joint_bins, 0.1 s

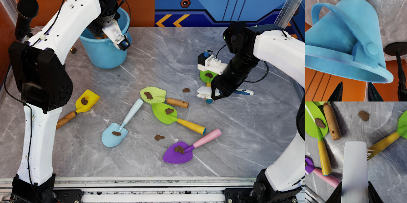R joints 11 99 76 -63 -11 -34, 312 -212 111, 3 20 -98, 72 -69 -12, 32. L joints -22 132 136 -69 -29 115, 521 179 208, 53 32 -78, -70 68 -20, 38. Camera -116 4 720, 55 -1 -84, -1 -100 0

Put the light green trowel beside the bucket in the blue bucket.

128 128 128 128 128 128 0 125 120 125 127 126 121 105
